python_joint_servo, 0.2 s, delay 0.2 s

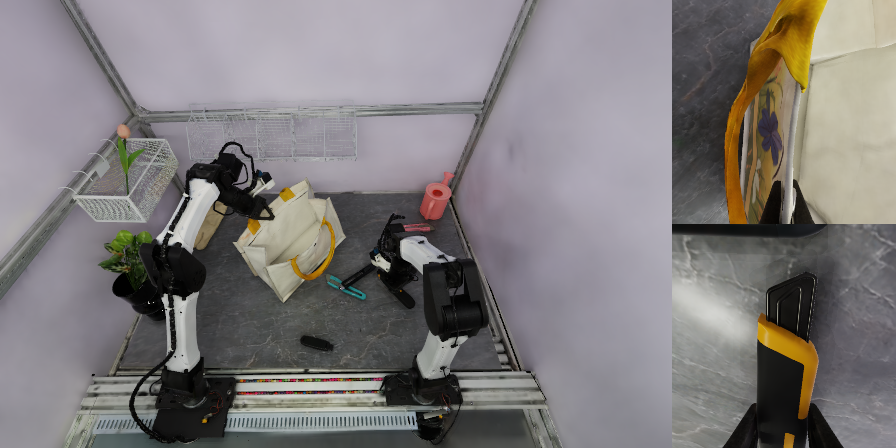R joints 8 100 63 -55 0 -31, 288 -268 35, -3 -1 -100, 61 -79 -1, 33. L joints -10 128 137 -83 35 18, 450 130 209, 10 -60 -79, -56 -69 45, 5. Camera -124 -86 878, 63 1 -78, -1 -100 -2
right.servo_j([0.132, 1.745, 1.098, -0.957, 0.000, -0.538])
right.gripper.move(0.033)
left.servo_j([-0.178, 2.242, 2.384, -1.449, 0.607, 0.316])
left.gripper.move(0.005)

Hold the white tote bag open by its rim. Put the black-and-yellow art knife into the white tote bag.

right.servo_j([0.133, 1.672, 1.195, -1.110, 0.003, -0.537])
right.gripper.move(0.000)
left.servo_j([-0.178, 2.256, 2.396, -1.359, 0.614, 0.324])
left.gripper.move(0.000)
